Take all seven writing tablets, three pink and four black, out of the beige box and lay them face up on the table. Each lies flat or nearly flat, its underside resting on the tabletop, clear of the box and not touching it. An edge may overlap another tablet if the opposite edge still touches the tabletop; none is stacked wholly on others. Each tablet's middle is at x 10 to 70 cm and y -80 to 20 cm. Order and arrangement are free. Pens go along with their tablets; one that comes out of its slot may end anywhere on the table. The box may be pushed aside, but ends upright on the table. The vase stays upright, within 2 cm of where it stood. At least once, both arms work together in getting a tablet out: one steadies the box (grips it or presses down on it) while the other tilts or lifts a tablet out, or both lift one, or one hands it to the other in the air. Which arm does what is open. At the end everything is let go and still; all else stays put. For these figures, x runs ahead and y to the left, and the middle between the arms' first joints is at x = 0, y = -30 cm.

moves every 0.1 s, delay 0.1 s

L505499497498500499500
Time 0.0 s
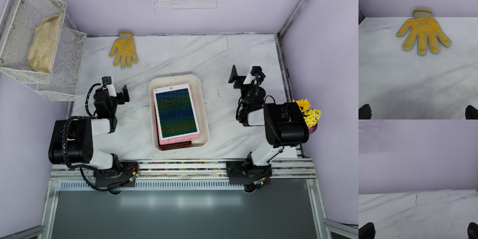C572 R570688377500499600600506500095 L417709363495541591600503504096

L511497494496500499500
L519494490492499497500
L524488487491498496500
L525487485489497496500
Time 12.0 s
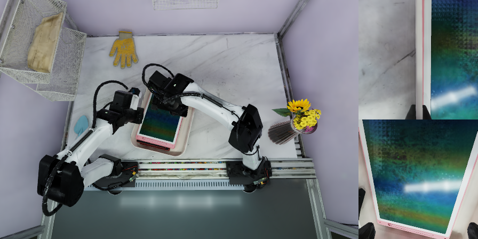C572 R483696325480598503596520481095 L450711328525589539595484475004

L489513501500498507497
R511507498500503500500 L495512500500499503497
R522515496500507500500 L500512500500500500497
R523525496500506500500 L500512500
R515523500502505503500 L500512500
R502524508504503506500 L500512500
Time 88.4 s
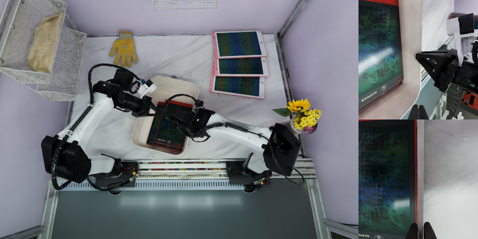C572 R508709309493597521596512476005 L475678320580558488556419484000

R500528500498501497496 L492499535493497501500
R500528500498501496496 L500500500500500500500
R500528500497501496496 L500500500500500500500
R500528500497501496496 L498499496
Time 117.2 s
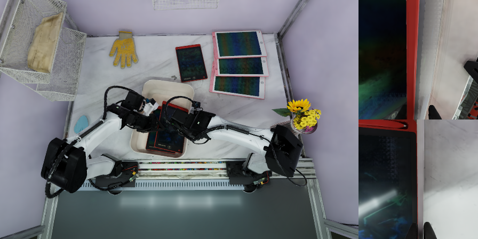C572 R506709307489597521598515484005 L477708307569571488571430495020

R506515507500509497496 L516489495500502491500
R506515507500509497496 L511491496500502493500
R506515507500509497496 L507493496500501494500
R506515507500509497496 L505494496500501495500
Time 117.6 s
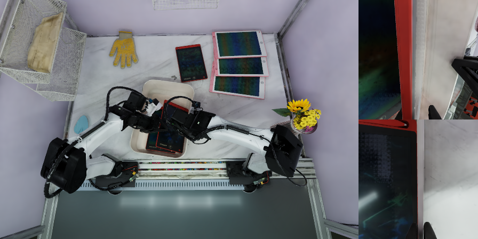C572 R506709307489597521598515484005 L480706306573567487567426494020

R506515507500509497496 L505494497501501495500
R506515507500509497496 L504494497501502495500
R506515507500509497496 L504494497501502496500
R506515507500509497496 L503495497501502497500
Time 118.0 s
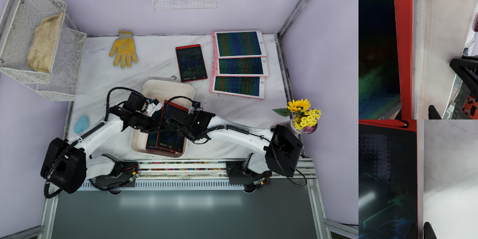C572 R506709307489597521598515484005 L481706306574566487566425495020

R506515507500509497496 L501497498
R506515507500509497496 L500499499
R506515507500509497496
R506515507500509497496
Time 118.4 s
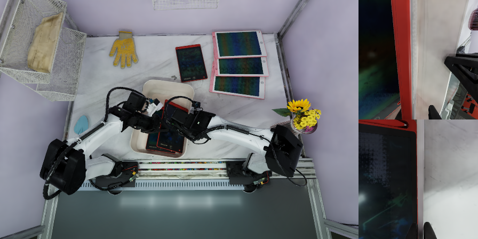C572 R506709307489597521598515484005 L481704305576564487564423493020

R506515507500509497496
R506515507500509497496 L499500500500500500480
R506515507500509497496 L499500500500500500480
R506515507500509497496 L499501499500500501495
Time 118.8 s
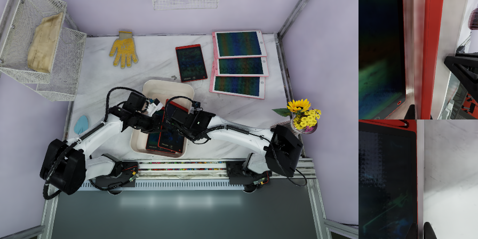C572 R506709307489597521598515484005 L481704305575564487564424493005

R506515507500509497496
R506515507500509497496
R506515507500509497496
R506515507500509497496
R506515507500509497496
R506515507500509497496 L499497499
R506515507500509497496 L498496500
R506515507500509497496 L494492500
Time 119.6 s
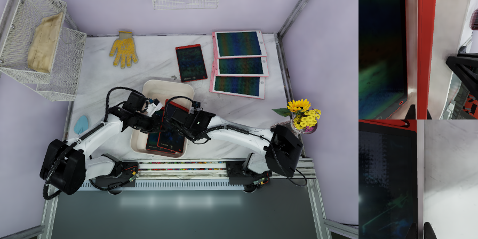C572 R506709307489597521598515484005 L481705305575565487565424493005

R506515507500509497496 L490489503
R506515507500509497496 L485479505
R506515507500509498496 L480470509
R506515507500509497496 L476456510504501498496
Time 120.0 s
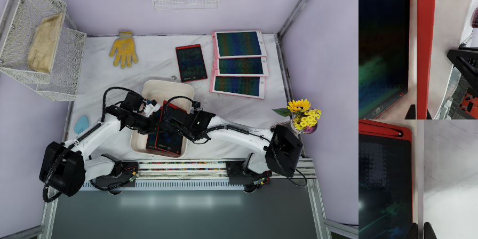C572 R506709307489597521598515484005 L477701305575565486565424496005

R506515507500509497496 L473447507503502499496
R506515507500508497496 L476445517502500498496
R506515507500508497496 L480446526501498496496
R506515507500508497496 L487465534499497496496
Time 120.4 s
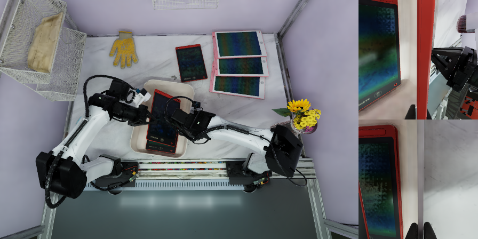C572 R506709307488597522598515484005 L470683313577563492563422493005

R506515507500508497496 L492483538498497496496
R506515507500508497496 L495495540497497497496
R506515507500508497496 L497497530499498498496
R506515507500508497496 L499496534501497497496
